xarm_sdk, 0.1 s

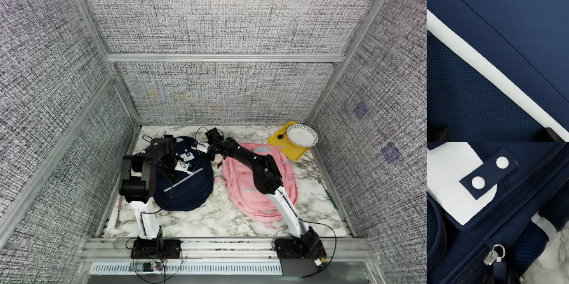R 483 120 39, 34 53 -78, 94 -23 25, 11. L 338 249 46, -7 -21 -97, -98 20 3, 76. Camera -127 65 886, 64 0 -77, 0 -100 0
right.set_servo_cartesian([483.2, 120.2, 39.4, 162.3, -35.0, 86.6])
right.set_gripper_position(104)
left.set_servo_cartesian([337.7, 248.7, 45.6, 178.1, -12.8, -101.0])
left.set_gripper_position(705)

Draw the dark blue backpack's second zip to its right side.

right.set_servo_cartesian([494.6, 124.6, 50.1, 158.3, -36.7, 88.5])
right.set_gripper_position(0)
left.set_servo_cartesian([337.4, 259.7, 17.7, 176.0, -9.5, -101.3])
left.set_gripper_position(707)
